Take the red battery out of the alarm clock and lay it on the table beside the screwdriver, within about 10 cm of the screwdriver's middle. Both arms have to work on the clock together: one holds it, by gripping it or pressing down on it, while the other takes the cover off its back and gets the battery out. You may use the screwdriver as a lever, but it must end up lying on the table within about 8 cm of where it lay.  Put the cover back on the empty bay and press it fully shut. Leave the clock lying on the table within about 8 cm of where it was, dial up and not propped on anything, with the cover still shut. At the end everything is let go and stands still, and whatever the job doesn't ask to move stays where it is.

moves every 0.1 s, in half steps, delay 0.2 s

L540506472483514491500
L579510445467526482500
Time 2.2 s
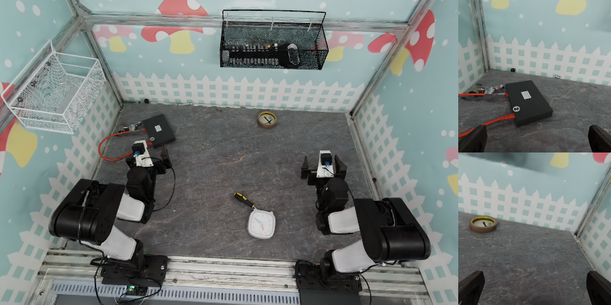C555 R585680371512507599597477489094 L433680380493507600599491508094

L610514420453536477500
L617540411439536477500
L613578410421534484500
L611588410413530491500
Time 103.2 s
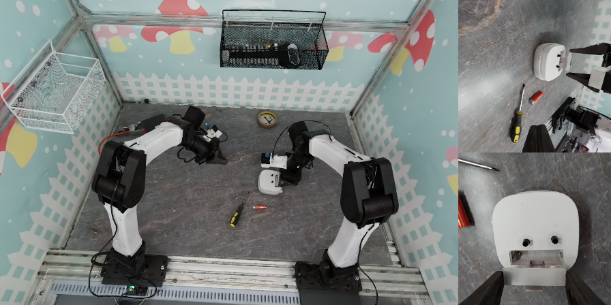C555 R552703361474596500520505598056 L501686367574566489566425493002

R490490503506494508500
R492490500506494508500
R492490500506496506500
R494488500504496506500
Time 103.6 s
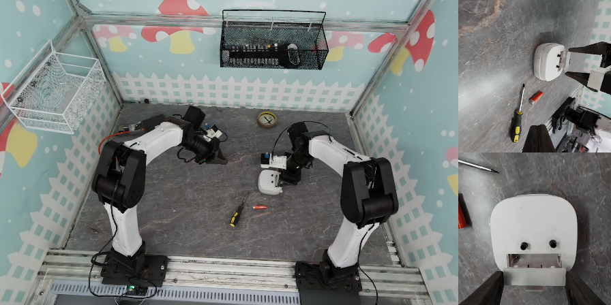C555 R551704362473596501518504598056 L501686367574566489566425493002

R496488504504498504500
R496492502
R500496502
hold
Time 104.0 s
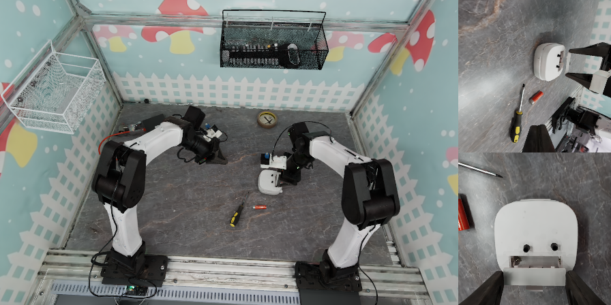C555 R551702361470595502517503599056 L501686367574566489566425493002

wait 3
R500504502502500504500
R498510502506500508500
R496514500507500510500
R496516500504500508500
R498514506504500506500
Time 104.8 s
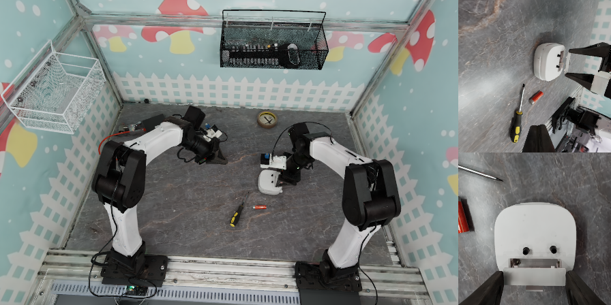C555 R550703361468595504516501599056 L501686367574566489566425493002

R500514506
R502516504
R504518502
R504516502
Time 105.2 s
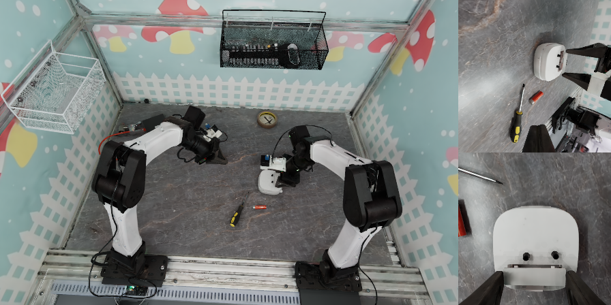C555 R549704362466594506515499599056 L501686367574566489566425493002

R504516500
R504514498
R504514496
R504514496
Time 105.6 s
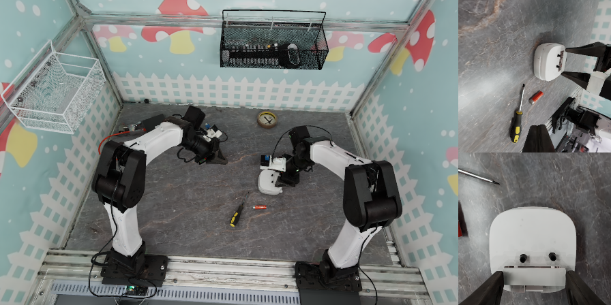C555 R549705362465594507515498599056 L501686367574566489566425493002

R504514496
R504512496
R502512496
R502510498
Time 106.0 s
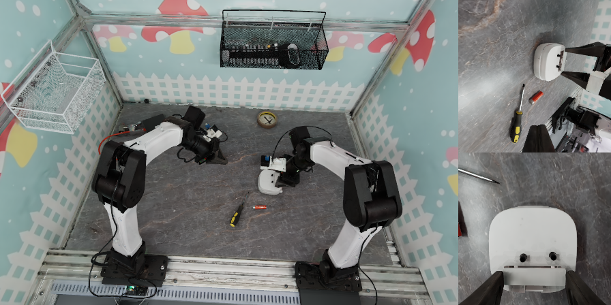C555 R549705362465594507516498599056 L501686367574566489566425493002

R500508498
R500506498
hold
hold
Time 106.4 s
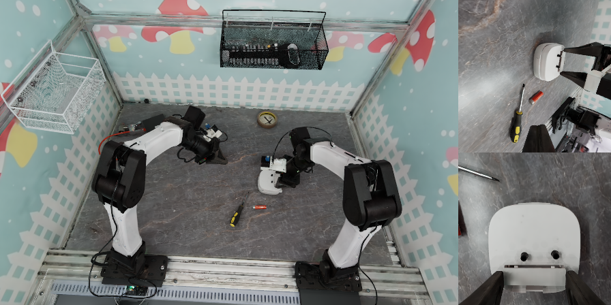C555 R550706362465594506516499599056 L501686367574566489566425493002

hold
R500502500500500500514
R500502500500500500511
R500502500500500500507
hold
